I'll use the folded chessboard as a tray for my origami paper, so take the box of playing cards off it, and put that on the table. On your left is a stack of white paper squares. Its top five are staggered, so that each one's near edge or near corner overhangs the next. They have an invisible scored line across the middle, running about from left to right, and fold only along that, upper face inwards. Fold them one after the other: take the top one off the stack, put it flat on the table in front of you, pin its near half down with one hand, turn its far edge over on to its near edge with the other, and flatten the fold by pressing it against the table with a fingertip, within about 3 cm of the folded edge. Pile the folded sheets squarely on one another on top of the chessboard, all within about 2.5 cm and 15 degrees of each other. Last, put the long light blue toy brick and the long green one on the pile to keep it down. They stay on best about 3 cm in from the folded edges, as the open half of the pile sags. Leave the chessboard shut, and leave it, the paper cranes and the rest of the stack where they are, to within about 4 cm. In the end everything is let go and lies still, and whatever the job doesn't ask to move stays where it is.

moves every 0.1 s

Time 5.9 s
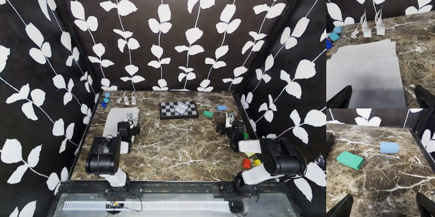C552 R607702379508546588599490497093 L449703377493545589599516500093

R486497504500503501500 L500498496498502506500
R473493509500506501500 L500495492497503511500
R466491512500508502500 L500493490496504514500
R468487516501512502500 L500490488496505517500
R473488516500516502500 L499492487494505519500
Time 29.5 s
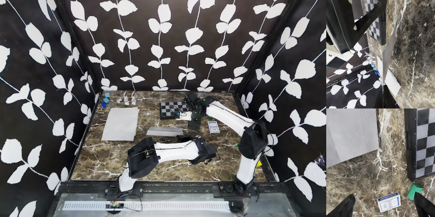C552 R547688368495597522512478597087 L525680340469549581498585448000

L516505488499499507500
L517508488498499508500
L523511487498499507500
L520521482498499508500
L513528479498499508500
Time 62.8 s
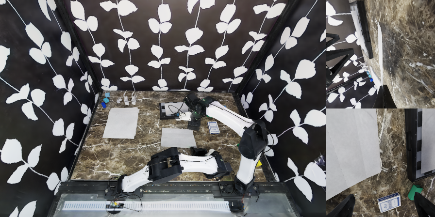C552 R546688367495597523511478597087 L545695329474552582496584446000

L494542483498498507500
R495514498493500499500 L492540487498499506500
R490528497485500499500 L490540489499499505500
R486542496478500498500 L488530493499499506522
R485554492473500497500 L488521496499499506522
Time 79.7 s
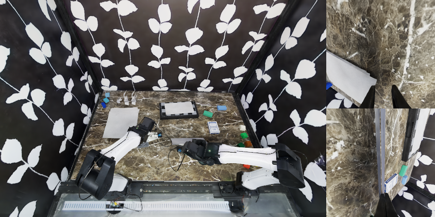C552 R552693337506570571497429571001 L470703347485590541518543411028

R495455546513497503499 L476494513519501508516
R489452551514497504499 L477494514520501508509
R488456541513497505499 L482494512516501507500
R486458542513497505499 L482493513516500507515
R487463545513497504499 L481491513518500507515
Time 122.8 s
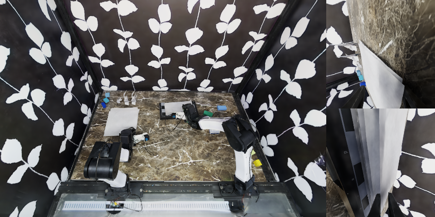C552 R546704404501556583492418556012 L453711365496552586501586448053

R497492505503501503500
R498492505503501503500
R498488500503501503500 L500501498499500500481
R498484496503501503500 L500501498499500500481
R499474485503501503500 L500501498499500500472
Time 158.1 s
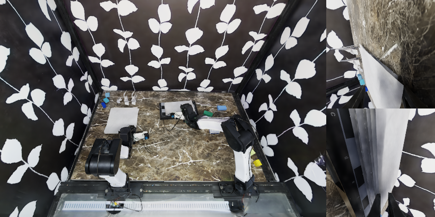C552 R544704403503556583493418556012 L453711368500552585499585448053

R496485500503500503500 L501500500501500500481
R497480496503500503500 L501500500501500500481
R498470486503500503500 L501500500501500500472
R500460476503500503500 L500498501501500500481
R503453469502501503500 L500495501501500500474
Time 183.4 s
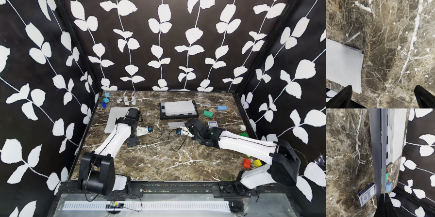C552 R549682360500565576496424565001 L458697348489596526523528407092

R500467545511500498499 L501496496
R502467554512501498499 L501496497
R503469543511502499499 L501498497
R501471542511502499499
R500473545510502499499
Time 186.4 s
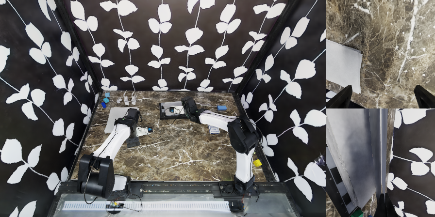C552 R541692406497557582494418557001 L458696346491596526523527407092

R511486507505505497499
R507488504504503498499
R503490502502502500499
R501491502
R500492501
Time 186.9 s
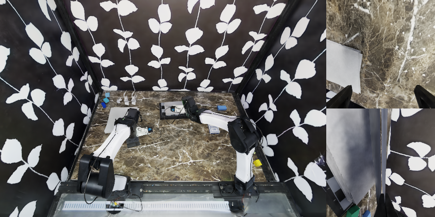C552 R544690407502555584494417555001 L458696346491596526523527407092

R499492501
R499492501
R499493500
R499495500
R499497499
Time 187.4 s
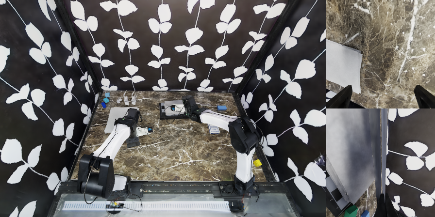C552 R544689408502554584494416554001 L458696346491596526523527407092

hold
hold
R500502499
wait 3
R499507499
R499513499
R500520499
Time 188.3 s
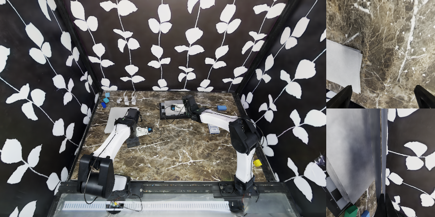C552 R544688408501554584495416554001 L458696346491596526523527407092

R500525499
R500525498
R500527497
R500529496
R500531494
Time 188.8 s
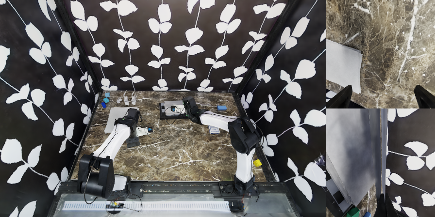C552 R544690408500552585496415552001 L458696346491596526523527407092

R500530494498500498499
R499529495
R499530495498500498499
R499531496498500497499
R500531496497500497499
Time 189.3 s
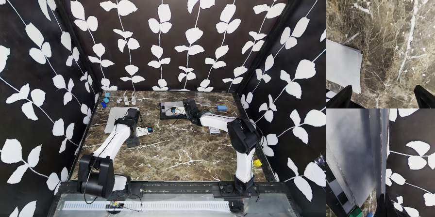C552 R544693407500552586497414552001 L458696346491596526523527407092

R500530496497500497499
R501528496497500497499
R500526496497500497499
R500526496497500497499
R500526496497500497499
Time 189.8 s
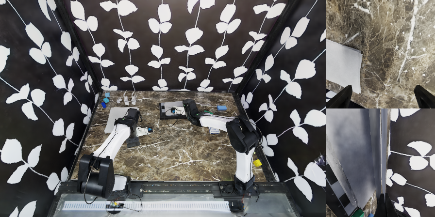C552 R544694407500552586497414552001 L458696346491596526523527407092

R501523496497500497499
R501514497498500497499
R500503499
hold
hold
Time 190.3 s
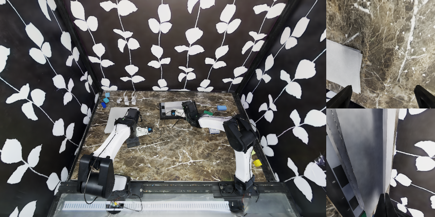C552 R545699406502554584496416554001 L458696346491596526523527407092

hold
hold
hold
hold
hold
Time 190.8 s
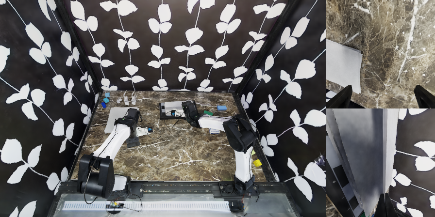C552 R545699406502553585495416553001 L458696346491596526523527407092

hold
hold
R500501499499500500514
R500501499499500500511
R500501499499500500508
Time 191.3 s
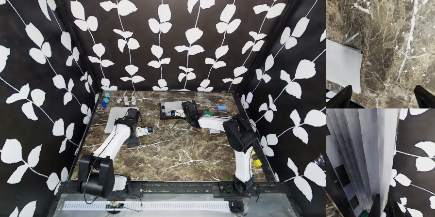C552 R545700406502554584494416554012 L458696346491596526523527407092

hold
hold
hold
R500495497
R500490493
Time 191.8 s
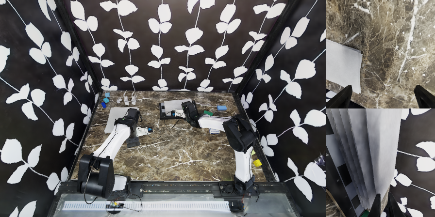C552 R545700405502555584494417555012 L458696346491596526523527407092

R501480483
R502467474
R505451469503501504500
R507441470504502506500
R523453479499503510500
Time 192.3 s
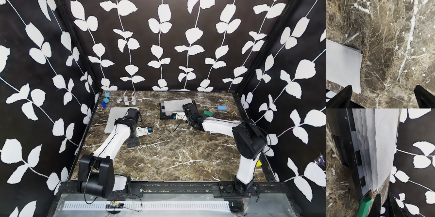C552 R545691395500556583493417556012 L458696346491596526523527407092

R537471487493504513500
R533488492491503512500
R537497497488503514500
R534500497486501517500
R533501498484500521510
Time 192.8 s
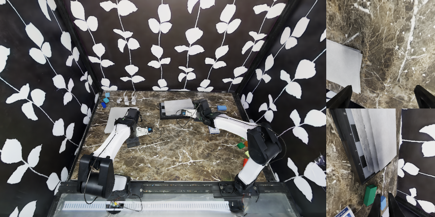C552 R560690393497567574506426567014 L458696346491596526523527407092

R532500500484500523510
R525501501484499524513
R518499502485498524508
R515497505486498524512
R515501506485498524508
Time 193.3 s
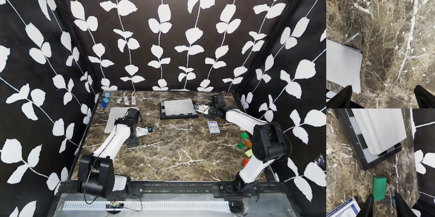C552 R574693396483578560525444579034 L458696346491596526523527407092

R516507505483499524512
R517508503483499524508
R517506503483499524512
R517504502483498524508
R515502502485498523512
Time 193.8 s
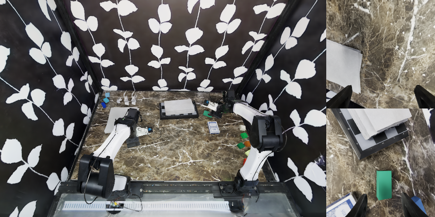C552 R586700399465583544538470587053 L458696346491596526523527407092

R512501499486498521508
R508500497488497519500
R502496496492497514500
R501494497494497512508
R501493497495497511508
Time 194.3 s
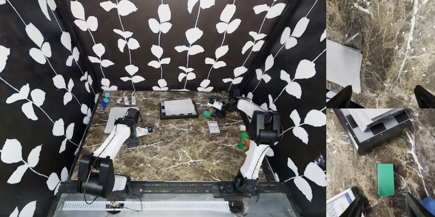C552 R590703400453582533542488590064 L458696346491596526523527407092

R504493500495498511500
R506495500495499511500
R506495499495499510500
R504494499495499510500
R503493499496499510500
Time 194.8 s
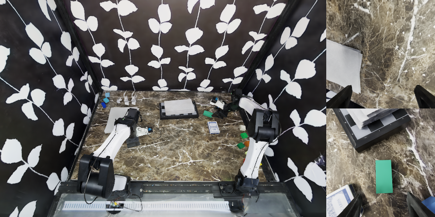C552 R593705401447580528542496590066 L458696346491596526523527407092

R501492499498499508500
R500491498498499507500
R499491498499499506500
R499490499500499505500
R499491499500500505500
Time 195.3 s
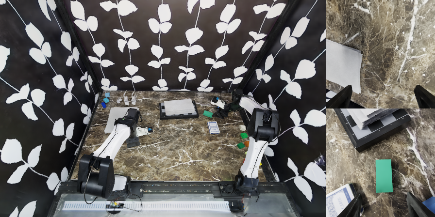C552 R593705401445579526542499591066 L458696346491596526523527407092

R499491500500500505500
R500492500501500504500
R500493501
R499497500
R499498500
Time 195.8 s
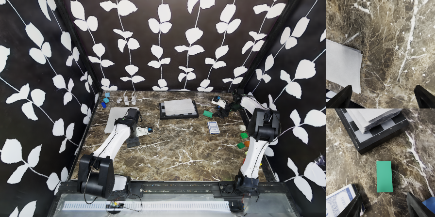C552 R593703400442577526542501591066 L458696346491596526523527407092

R499498500
hold
hold
R494507505502499504500
R488515508504498507500
R488516507503498507500
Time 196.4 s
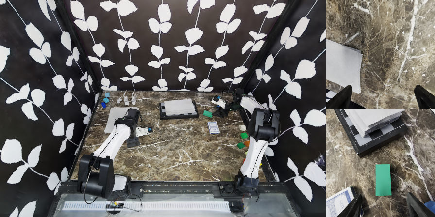C552 R592703402439574528541500591066 L458696346491596526523527407092

R486523506502498506500
R487525505501499506500
R489521503500499504500
R488520502499499503500
R488519501
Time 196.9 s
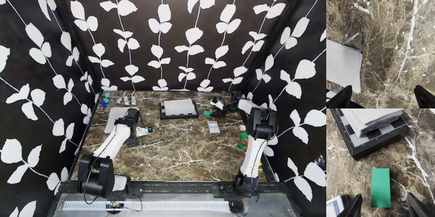C552 R590708404435571529540499592066 L458696346491596526523527407092

R488518501
R491517499
R492517498497501501500
R492518498497501501500
R491519497497501501500
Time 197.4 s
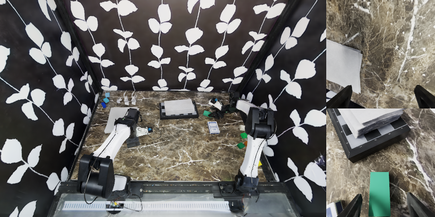C552 R589710405435570530540498592066 L458696346491596526523527407092

R490521498497500501500
R491518497497500501500
R493515497
R494512497
R495511496
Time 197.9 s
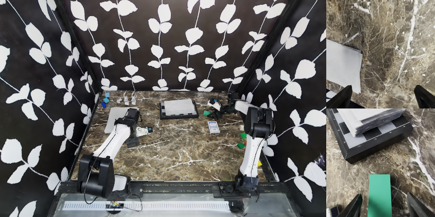C552 R587713406435570530540498592066 L458696346491596526523527407092

R495511496
R495511496
R497507497
R499503499
hold
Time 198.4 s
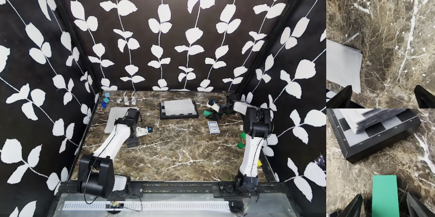C552 R586716404434570528540501592066 L458696346491596526523527407092

hold
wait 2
R500499500500500500460
R500499500500500500460
R500499500500500500468
R501499500500500500486
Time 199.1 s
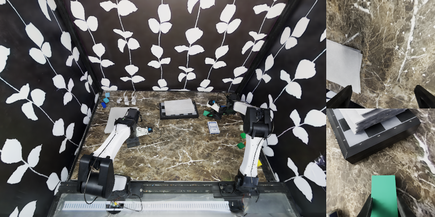C552 R586716405434570528540501592031 L458696346491596526523527407092

R501499500500500500486
R501499500500500500486
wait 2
R500479500
R500459500
R495444503501501500490
R490432505503502499490
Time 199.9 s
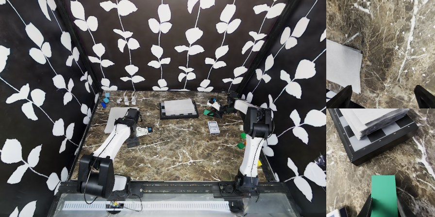C552 R586712404434571525540505591031 L458696346491596526523527407092

R476438507504504499490
R464451507503506499490
R463468507501507498490
R464478510501510498490
R467481514502512497490
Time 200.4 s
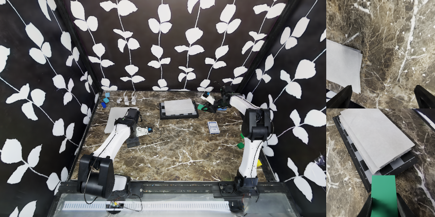C552 R571698406434570527544506590031 L458696346491596526523527407092

R467479516504513497490
R464478517505513497490
R463478518506513498490
R466478519506513498490
R466480521507514498490
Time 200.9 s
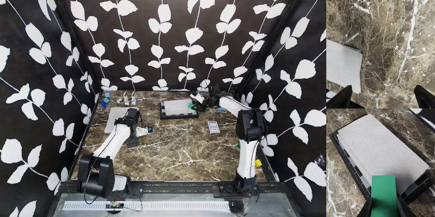C552 R554697407439572531552507585031 L458696346491596526523527407092

R465481523507514498490
R467481525508514499490
R465485526508513499490
R465493526506514499490
R468498524505514499490
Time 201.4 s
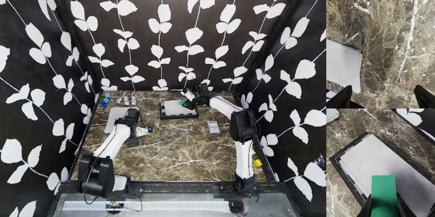C552 R539694410442572539559504580031 L458696346491596526523527407092

R465498523505514499490
R466494523506514499490
R467491525507513499490
R480490521507511499490
R486493519506510499490
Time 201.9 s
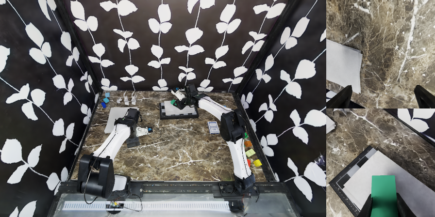C552 R524697413447573544567503574031 L458696346491596526523527407092

R489497518505510499490
R487498518505509500490
R490502514505507499490
R494503510505505499490
R498501511505504500490
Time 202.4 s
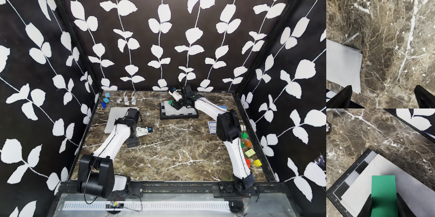C552 R520700415450573546571503571031 L458696346491596526523527407092

R500500513506504500490
R501503512506504500490
R501506511505504500490
R502508510505504499490
R501505511505504499490
